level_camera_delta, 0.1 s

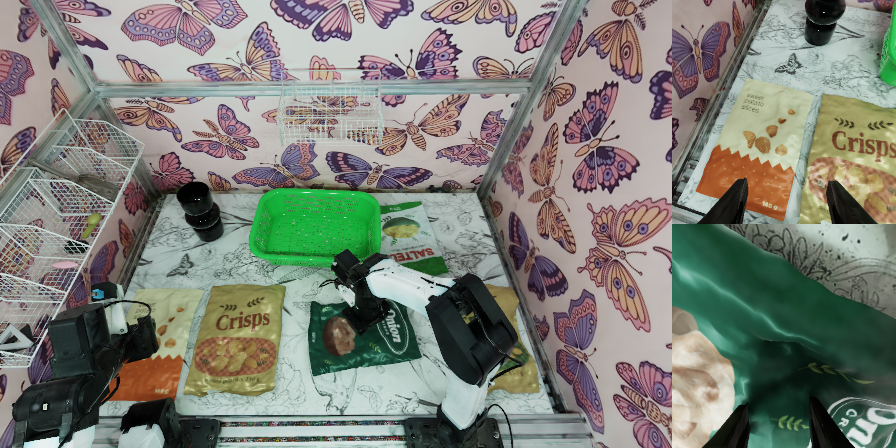R 71 845 349, 2 100 -5, 81 1 59, 43. L -401 664 270, -19 70 69, 96 0 27, 55. Camera 895, 0 78 63, 100 0 0

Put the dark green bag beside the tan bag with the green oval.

R526496507502446503499 L500500500500500500499
